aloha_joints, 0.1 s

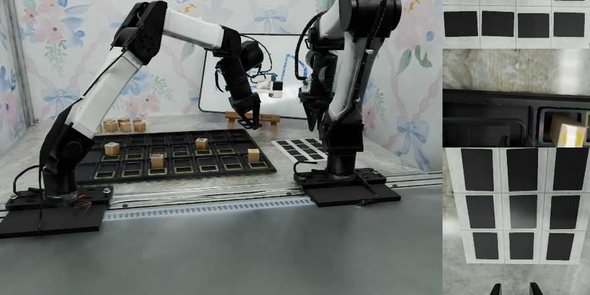R joints -8 70 47 -63 -3 -11, 195 -322 89, 6 4 -100, 6 -100 -3, 22. L joints -57 132 117 -56 12 26, 249 -160 87, -2 -38 -93, -100 -5 5, 12. Camera -756 90 373, 93 -15 -32, -16 -99 0
[-0.997, 2.306, 2.048, -0.977, 0.205, 0.461, 0.13, -0.131, 1.227, 0.815, -1.094, -0.047, -0.197, 0.24]

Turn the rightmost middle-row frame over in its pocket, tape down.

[-1.002, 2.353, 2.009, -1.005, 0.183, 0.509, 0.00, -0.140, 1.284, 0.737, -1.013, -0.006, -0.226, 0.25]
